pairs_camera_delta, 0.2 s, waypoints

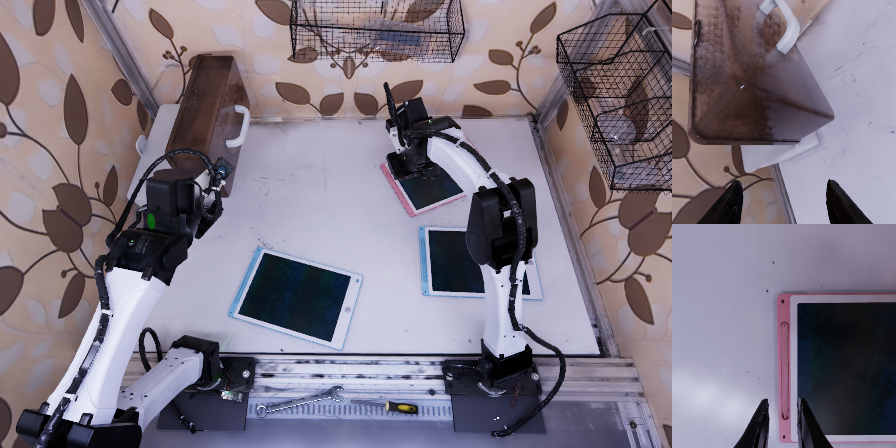R 166 -136 1020, -12 17 98, 93 -33 17, 17. L -278 -58 777, -15 -40 90, 71 59 38, 55. Camera 917, -2 -49 -87

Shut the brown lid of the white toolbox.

R: position x=+0 y=+0 z=+0 rotation rx=-0.1 ry=+0.0 rz=+0.0 grip=-1 | L: position x=+44 y=-17 z=+11 rotation rx=+11.1 ry=-13.9 rz=+12.4 grip=-8
